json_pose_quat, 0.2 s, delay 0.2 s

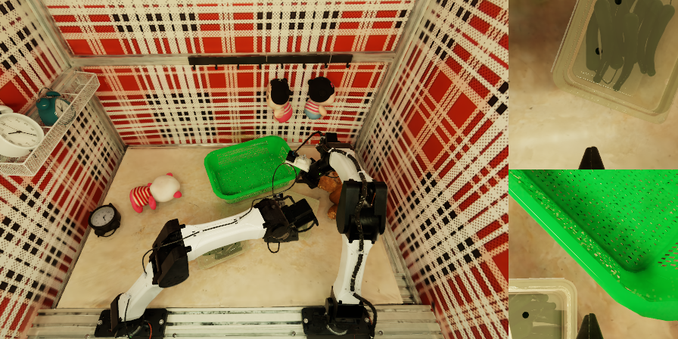R 455 -236 114, 20 51 -84, 91 -40 -3, 0. L 237 -157 113, 33 -17 -93, -3 -98 17, 0. Camera -122 -65 877, 64 0 -77, -1 -100 -1
{"right": {"position": [0.455, -0.236, 0.114], "rotation": [0.165, -0.805, -0.520, -0.232], "gripper": 0.000}, "left": {"position": [0.237, -0.157, 0.113], "rotation": [0.088, 0.982, -0.002, 0.167], "gripper": 0.000}}

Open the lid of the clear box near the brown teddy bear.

{"right": {"position": [0.399, -0.290, 0.126], "rotation": [0.123, -0.756, -0.548, -0.337], "gripper": 0.029}, "left": {"position": [0.269, -0.144, 0.120], "rotation": [0.112, 0.961, -0.124, 0.222]}}
